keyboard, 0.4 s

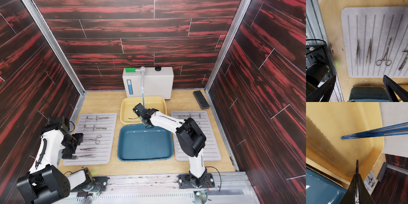R -12 776 511, 14 75 65, 43 -63 64, 5. L -436 767 273, 0 100 -1, -3 1 100, 94. Camera 894, 0 77 63, 100 0 0

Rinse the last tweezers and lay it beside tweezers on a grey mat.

R> a7 w16 i4 q1 l1 x5
